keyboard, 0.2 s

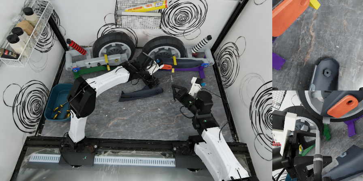R 196 672 397, -48 22 85, 53 84 8, 10. L 102 736 499, 60 75 30, 48 -4 -87, 87. Camera 886, 0 87 49, 100 0 0

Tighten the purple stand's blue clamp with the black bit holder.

R> a25 r4 s17 q1 l4 x10 L> a1 r2 i1 e3 j2
